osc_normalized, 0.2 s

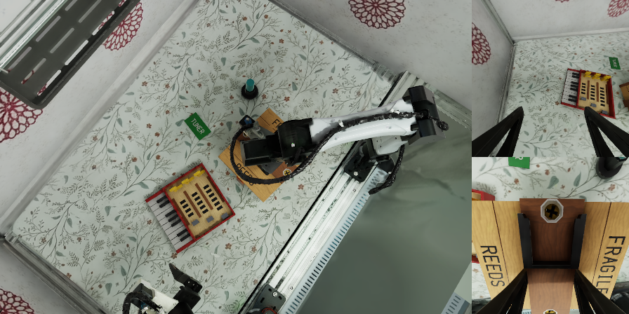R 249 -86 127, 17 -3 -98, -16 -99 0, 62. L 270 330 227, 76 -7 -64, -10 -100 -1, 89. Camera 219 106 985, 11 -15 -98, -81 -59 0

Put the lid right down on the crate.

[-0.002, 0.001, -0.012, 0.000, 0.000, 0.000, -0.06, 0.000, 0.000, 0.000, 0.000, 0.000, 0.000, -0.92]
